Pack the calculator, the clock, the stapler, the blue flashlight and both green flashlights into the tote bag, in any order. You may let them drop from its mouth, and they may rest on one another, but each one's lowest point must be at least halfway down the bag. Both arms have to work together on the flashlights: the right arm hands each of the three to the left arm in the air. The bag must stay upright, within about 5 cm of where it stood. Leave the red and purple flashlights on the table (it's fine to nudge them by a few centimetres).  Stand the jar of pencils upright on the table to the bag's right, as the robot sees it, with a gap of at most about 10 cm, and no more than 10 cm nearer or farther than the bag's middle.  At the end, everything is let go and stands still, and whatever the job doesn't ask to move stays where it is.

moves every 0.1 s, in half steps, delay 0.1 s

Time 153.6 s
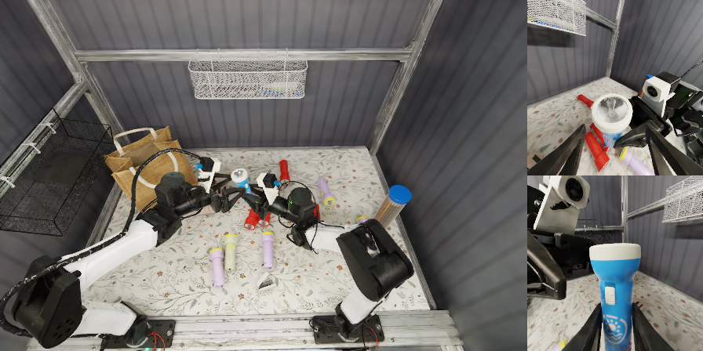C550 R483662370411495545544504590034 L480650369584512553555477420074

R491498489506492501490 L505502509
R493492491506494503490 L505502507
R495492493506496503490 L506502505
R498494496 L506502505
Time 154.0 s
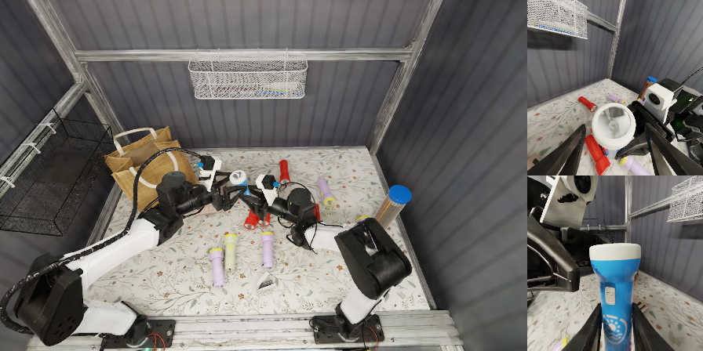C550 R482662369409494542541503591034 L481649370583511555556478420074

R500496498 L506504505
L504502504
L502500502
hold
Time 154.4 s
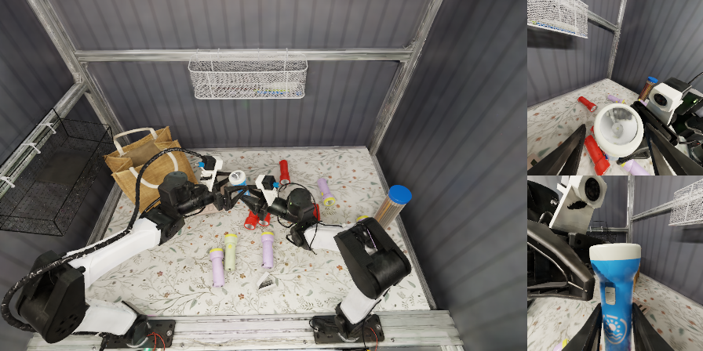C550 R481661369409492541541501591034 L481650370583511555556477420074

hold
hold
hold
L502500500500502500460
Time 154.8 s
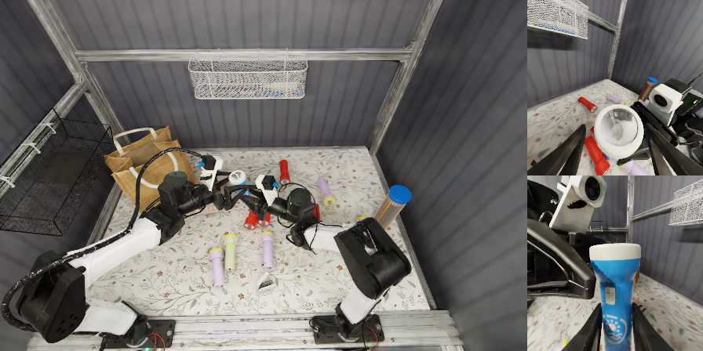C550 R481661369409492541541501591034 L481649370583511555556477420074

L504500502500500500460
L506502503500500500460
L505502507500500500460
L505502507500500500460
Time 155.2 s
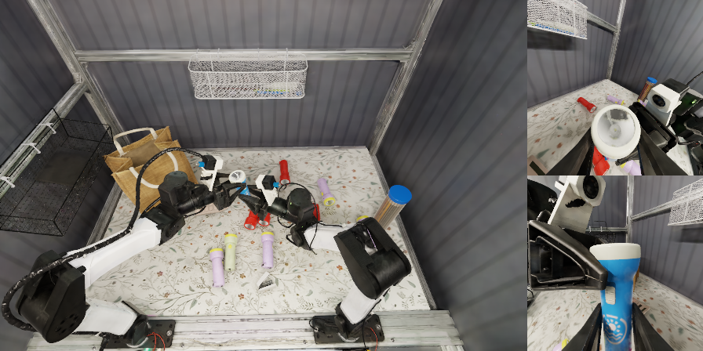C550 R482661369409493541541501591034 L482649370583511554555477420048

L504502504500500500460
R498502498 L502502504
R496502498 L502502502
R496502498 L502502502
R496502498 L502502502
R496502498 L502502502
R496502498
R498502496498500500528
R498502496498500500528
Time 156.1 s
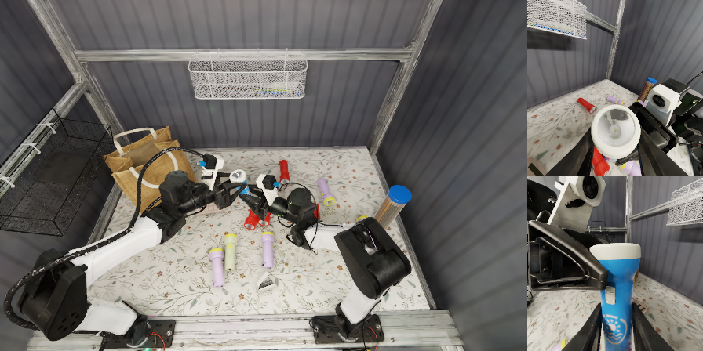C550 R482661369409493542542502591035 L482649371583511554555477420048

R526502485498500498524 L477486488
R557502476 L449460471502498500490
R569522453481516486500 L400436478497482510490
R564538440464530476500 L362420490494468517490
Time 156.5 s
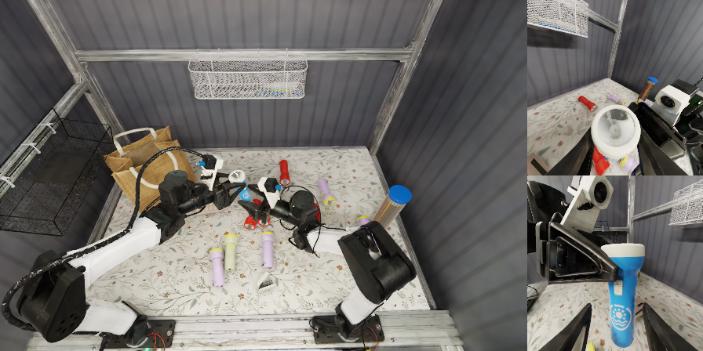C550 R485661365409493541541502591060 L479648370582512556557477421048

R524562440445544464500 L347432524485450533490
R491590453432554453500 L346454554477438544490
R479628472417564443500 L346488573467430551490
R487642487414574437500 L339516580458424554490
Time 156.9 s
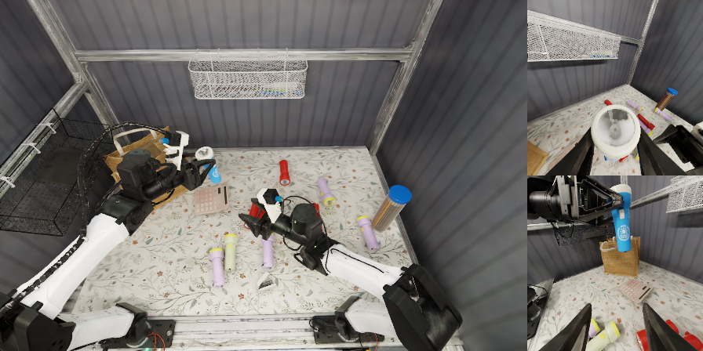C550 R482664350416517551554514583060 L455626378559519578580484443048

R501632488418580435500 L333532581454422556490
R508624483422582434500 L327530577454422556490
R514620477424582434500 L324524570460426552490
R519612470426582434500 L322518566463432548490
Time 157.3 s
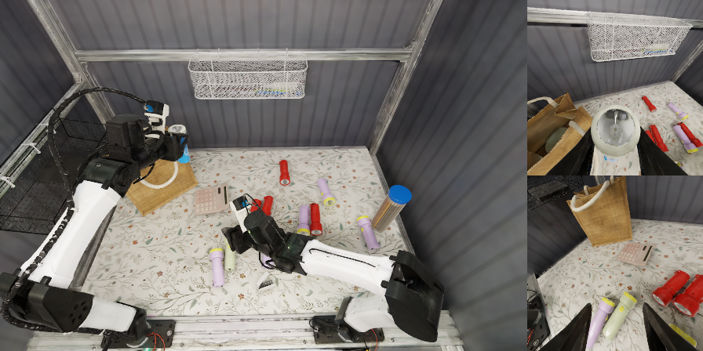C550 R472677344442559557579522557060 L432623396519542589598498480048

R528602467434578437500 L321522562468442541490
R532594461438572439500 L323526562470452535490
R542580462447562446500 L335540555471464529490
R544564464455554453500 L354548553471472525490
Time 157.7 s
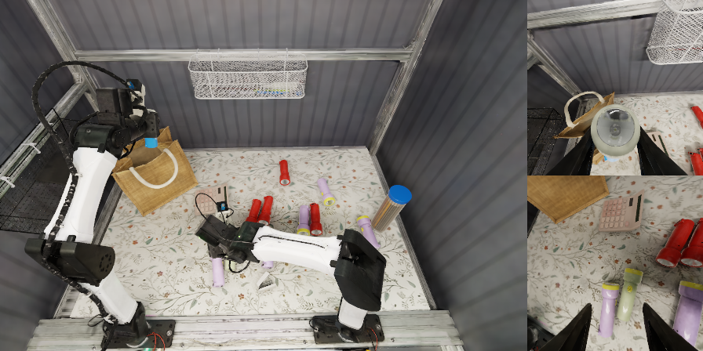C550 R466689339475585546596514525060 L404622411485550585599513509048

R547548469466542460500 L404576534466486517490
R541536472473532467500 L444598518463494510490
R540526478482520476500 L474610501461500504490
R538518486488514481500 L490604497466502502490
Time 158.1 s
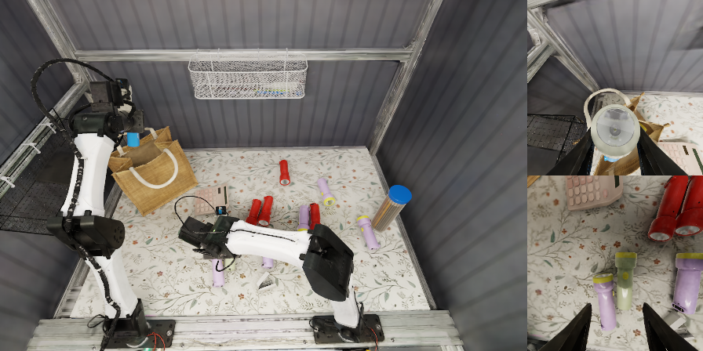C550 R467694336491592537599506509060 L392632418476558578597520515047

R533512491491510485500 L492586495472502501490
R527510495495506487500 L493578493476502502490
R522508498495506487500 L491560493480502502490
R522510500497504488500 L491544491484502502490
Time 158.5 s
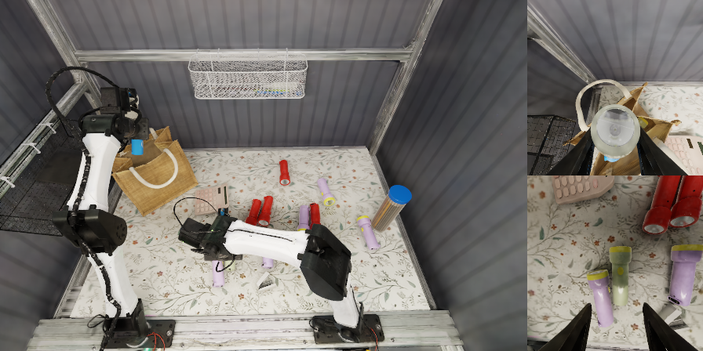C550 R469695335495594535600503506060 L392641419476565572597521513047

R518508500497504490500 L493530491488502501490
R516508502499502492500 L493524489490502501490
R510502503 L493522489490502501490
R504500504 L493522489490502501490
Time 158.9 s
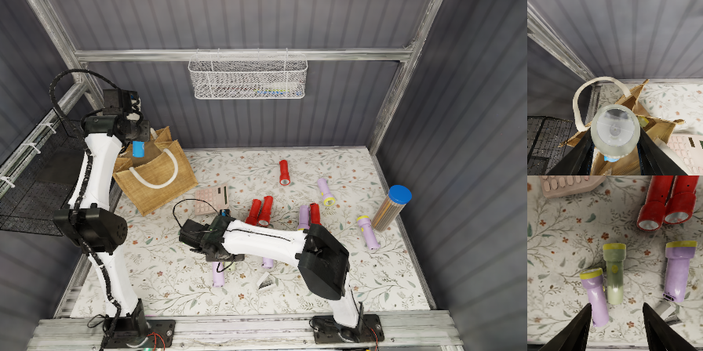C550 R471696334500595533600498505060 L392643419476566571597521512047

R501500506 L497522490490502501490
R499498506 L497520492492502501490
R500498504 L497514494494500499490
L498506496
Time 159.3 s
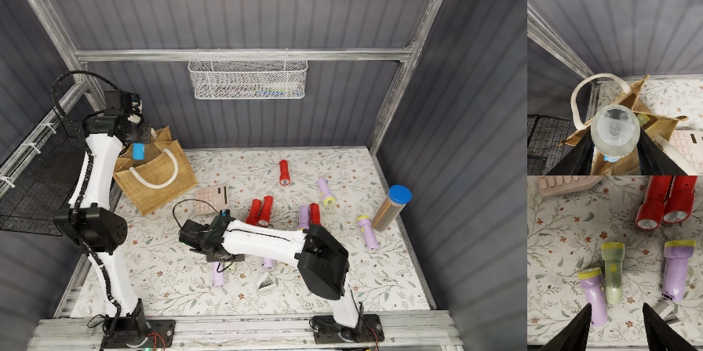C550 R471696334500595532600498505060 L391646418476569568597523511047

L498496498
L500494500
L502494500
L502494500
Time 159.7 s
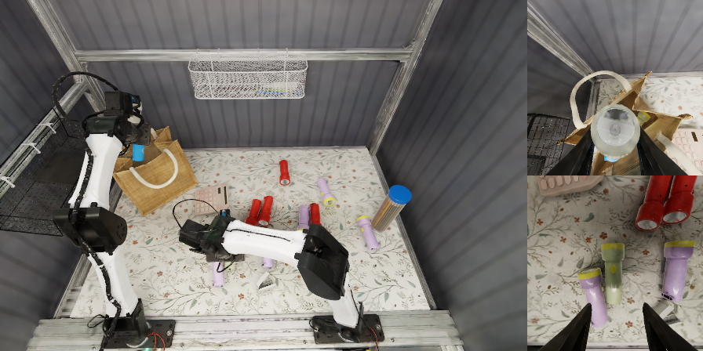C550 R472696334501594533600498505060 L391646418476570568597523510047

L500494500
L500494500
L500494500
L500494500
L500494500
L500494500
L500494500
L500496500
L500494500
L500496500
L500496500
R499526510500500502491 L500496500502500500528
R498552522500500502491 L500496500502500500528
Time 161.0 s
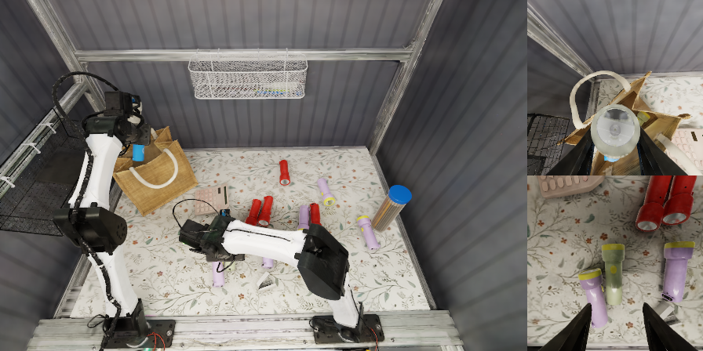C550 R471696334500594533600498505058 L391646418477570568597522510048

R500574522500500500495 L500496500502500500525
R506590517 L500496498
R503584506 L507482471504502500500
R500574502 L514468443508504499500
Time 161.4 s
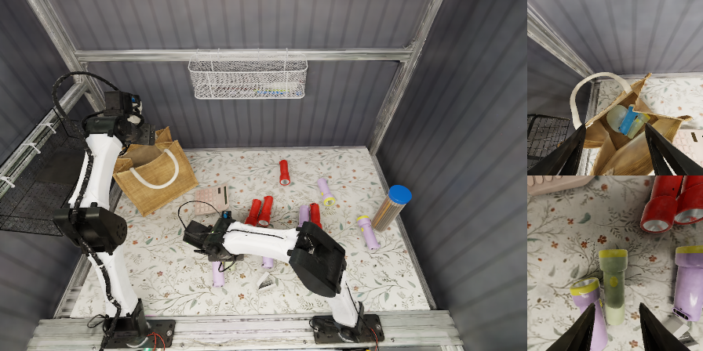C550 R471705337500594534600498504052 L391646418477570568597522510074

R498560502 L544454404515516493500
R500554500 L572436387525528489500
R504538498 L602442384530542483500
R506526499 L627452395530552479500
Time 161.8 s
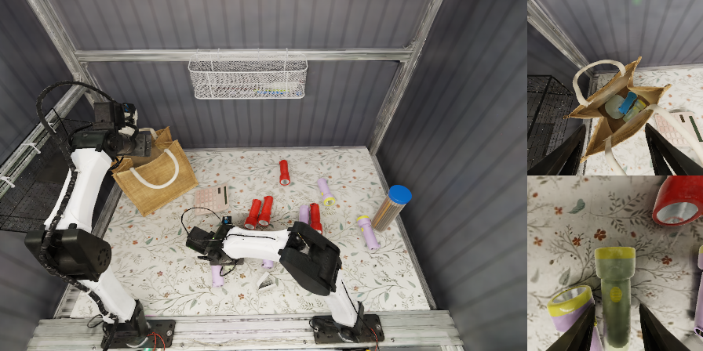C550 R470713338499594534600499504052 L398640398485566574598517505074

R508518497 L638472406526560479500
R510516497 L640486408522562478500
R513518495 L634492411520560478500
R513518495496500496500 L628488413520558480500
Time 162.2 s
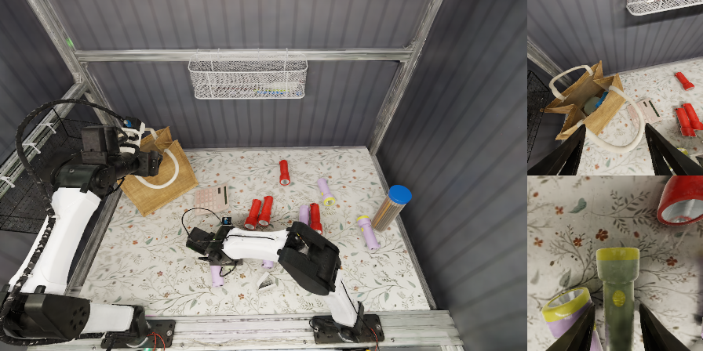C550 R470713338498594535600501505052 L415636382510557582598508482074

R513514495496500496500 L608486425518550482500
R506510497 L593488437514542485500
R504506496 L571496457509532489500
R502504496 L555504470505524492500
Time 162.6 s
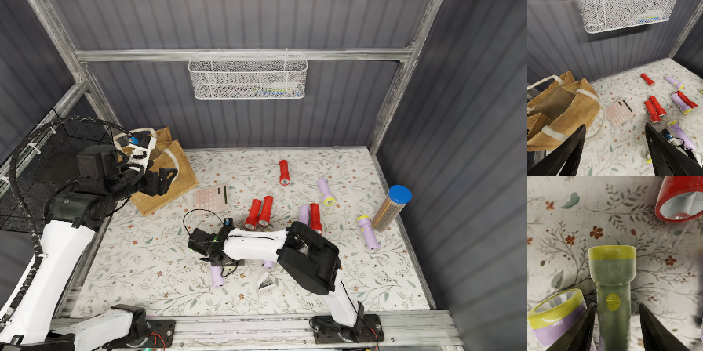C550 R471715338499594534600499504052 L431633369534547582592502460074

R502502498 L534510485503516494500
L521510494500510496500
L514510501498506498500
L512510501
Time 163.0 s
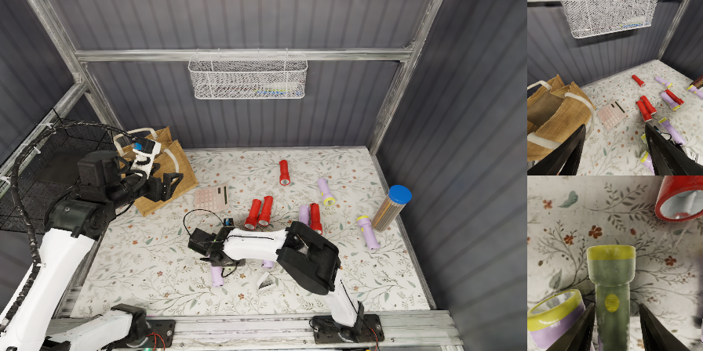C550 R471715338500594534600499504052 L435632366541544580589501454074

L510510501
L510510501
L510510503
L508510503
L504510502
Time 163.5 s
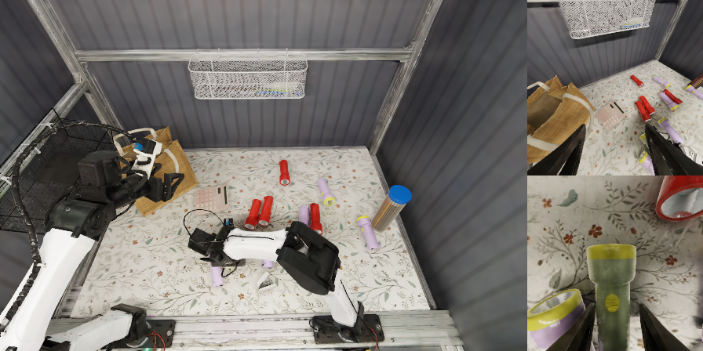C550 R471715338500594533600499505052 L436632365542543579588500453074

L502508504
L500506502
hold
hold
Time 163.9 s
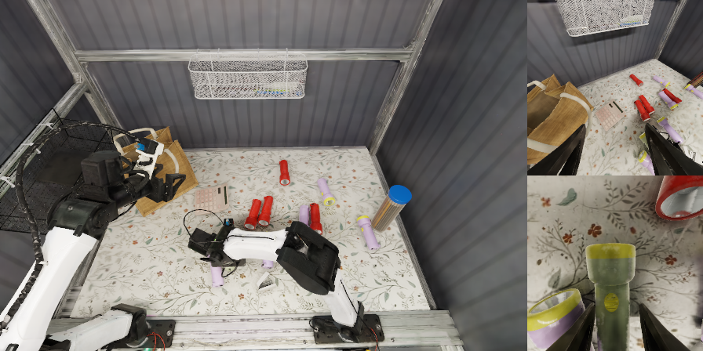C550 R471715337500594533600499505052 L436634366543544579588500453074

hold
R498500500500500500460
R498500500500500500460
R498498500500500500466
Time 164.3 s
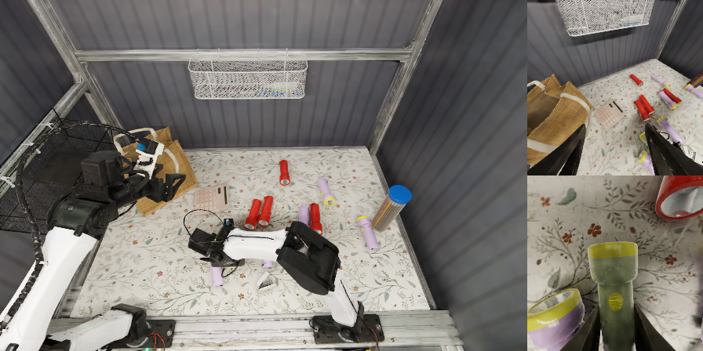C550 R471715337500594533600499505035 L436634366543544579588500453074

R498498500500500500466
R498498500500500500466
hold
R500468500
R498440500
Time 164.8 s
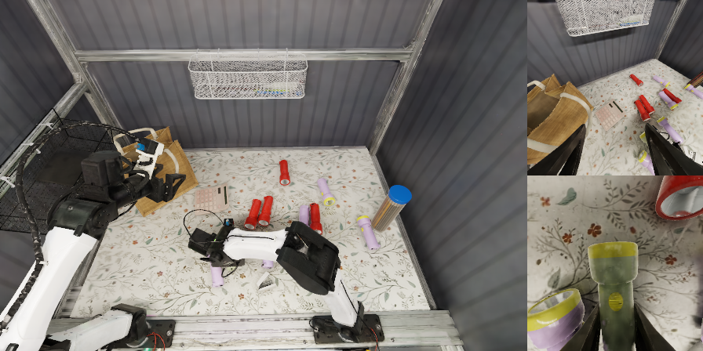C550 R471715337500594533600498505035 L436634366543544579588500453074

R501398512513490509490
R506364523524482521490
R520360538543468533490
R529368553560458542490
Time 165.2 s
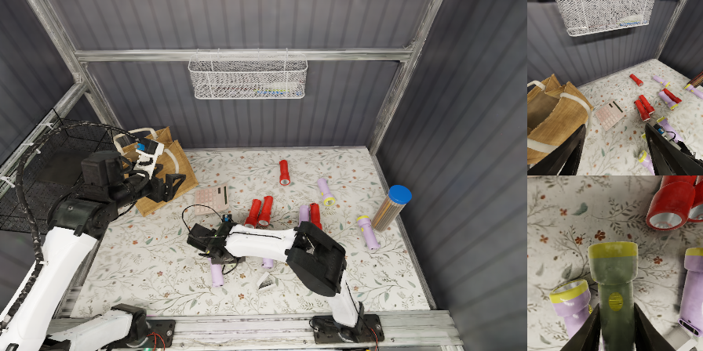C550 R473705338496594535599500510035 L436634366543544579588500453074

R529396567572450548490
R512406578577446552490
R495400584582442559490
R483382583586438567490
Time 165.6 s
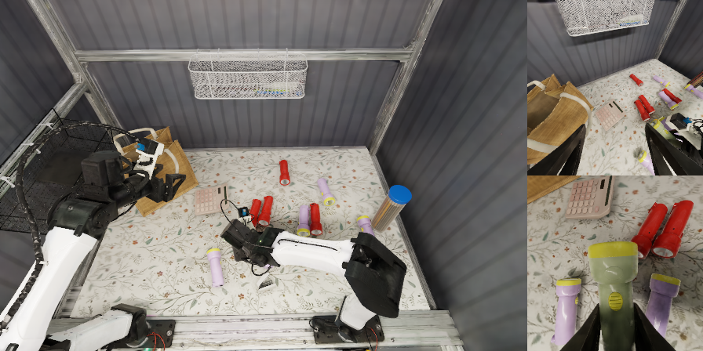C550 R485697344472581552594510533035 L436634366543544579588500453074

R476366576589434572490
R475354570593430574490
R476342562597426574490 L526510497503510490500
R481334552599424575490 L551522493506520481500
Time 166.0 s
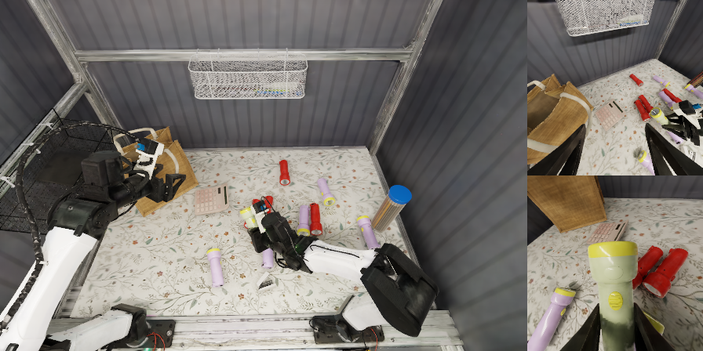C550 R490694356442554561579519559035 L436634366543544579588499452074

R472330541599426571490 L594538486510538465500
R467330527596428564490 L624536483517550453500
R449332509581442551490 L644528485522554446500
R436326501568456539490 L650512487526556440500
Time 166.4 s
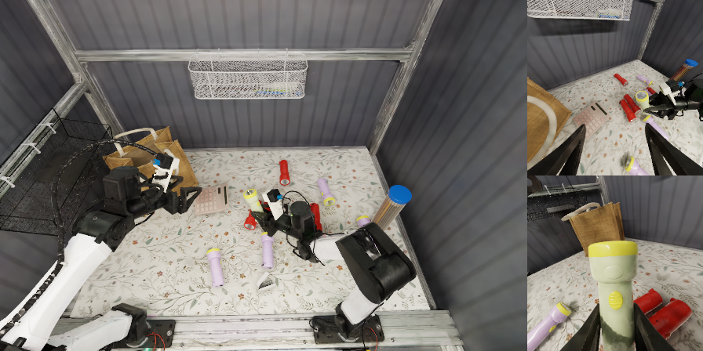C550 R491686368418519554557518581035 L449647363561538569578486438074

R436338493555470530490 L640486510527542449500
R449374491540482520490 L625472531524530460500
R469422485525488513490 L600454542523514472500
R483446486519492510490 L580452544520506480500
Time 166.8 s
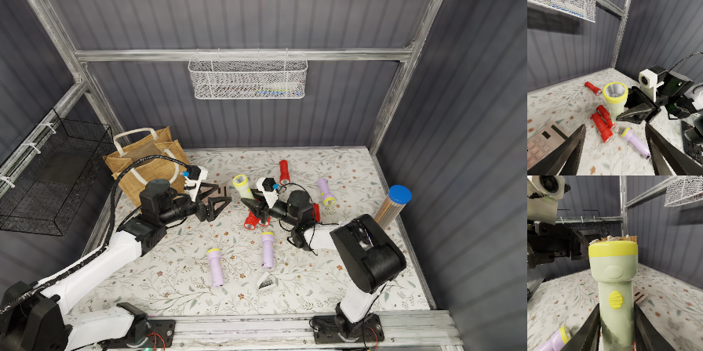C550 R482669371410499544543507590035 L473656364582520554557474422074

R491454489515494508490 L554444542518500486500
R491456489515496508490 L538446538515496489500
R493454489515496508490 L521458528513494493500
R493452489517496510490 L512472521509494495500
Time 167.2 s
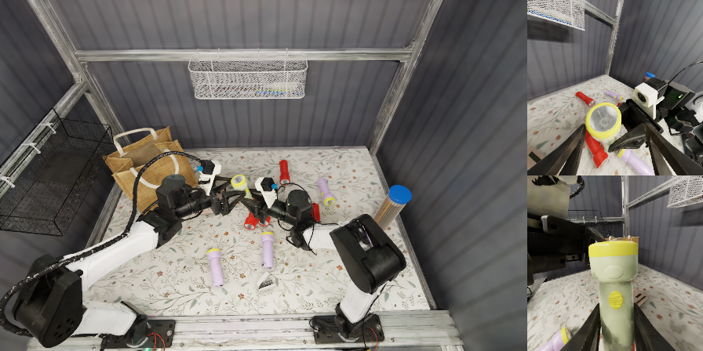C550 R482669370410500543543507590035 L480652368584514553554476420074

R493454489515496510490 L509476515506496497500
R495458491515496508490 L507478515506496497500
R499466494511498507490 L505480515504496496500
R502476496508500505490 L505480513504496498500
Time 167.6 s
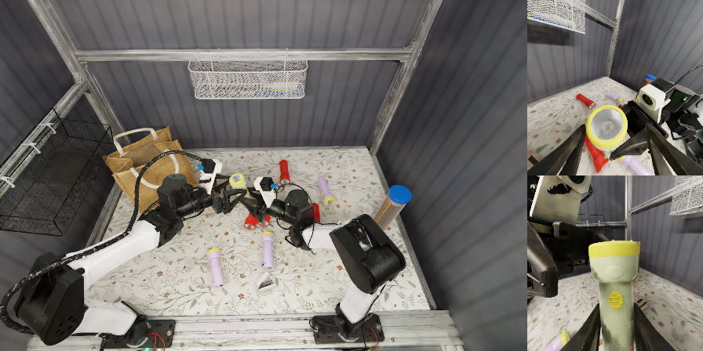C550 R481666370409496542541504591035 L481652369584512553554476420074

R502486498 L505484511
L503490506
hold
R500506500 L500506502
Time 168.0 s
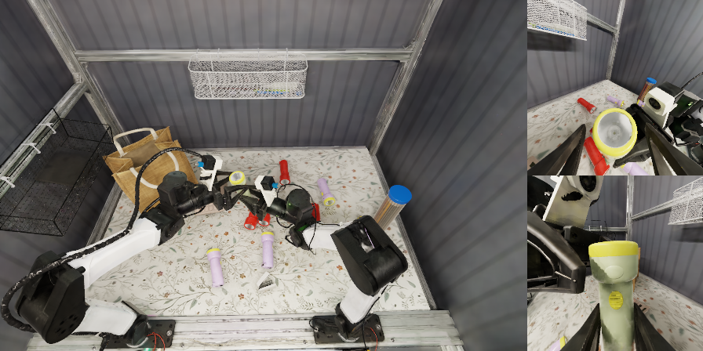C550 R481662369409492541541501591035 L481649370583510554555477420074

R500506500 L500504500
R500506500
R500506500
R500506500
R500506500
R500506500
R500506500
R500506500
R500506500
R502506500
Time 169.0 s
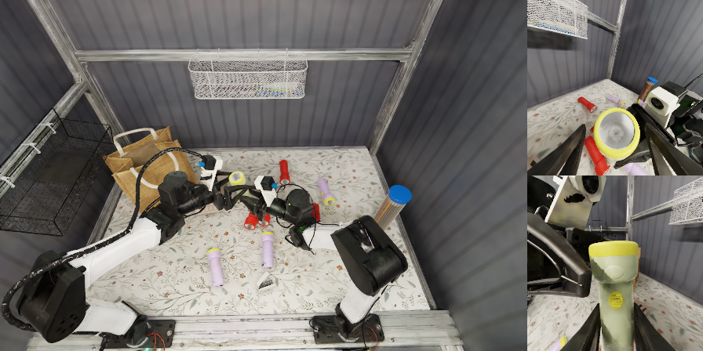C550 R481662369409492541541501591035 L481650370583511555556477420074

R502504500
R502504500
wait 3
L502500500500500498460
L504500502500500498460
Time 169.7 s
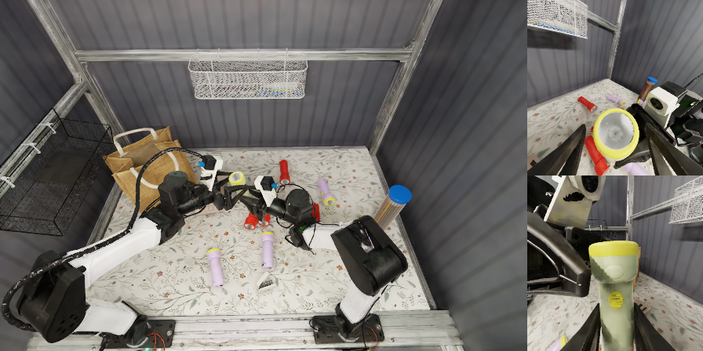C550 R481663369409493541541501591035 L481650370583511555556477420065

L506500505500500498460
L508500505502500500460
L508500505502500500460
L506498505502500498460
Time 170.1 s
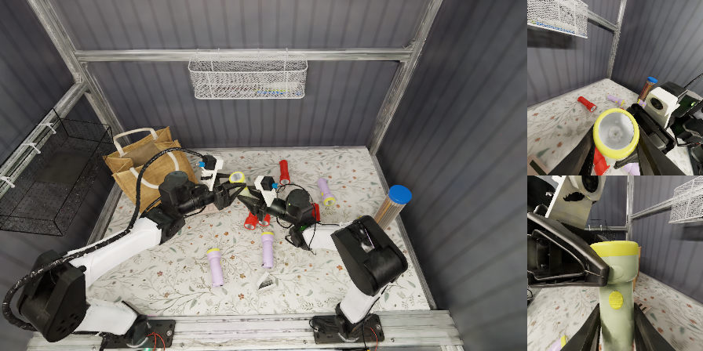C550 R481663369409493541541502591035 L482650371583512555556477420045

L504498504
L504498504
L504496502
L504496502
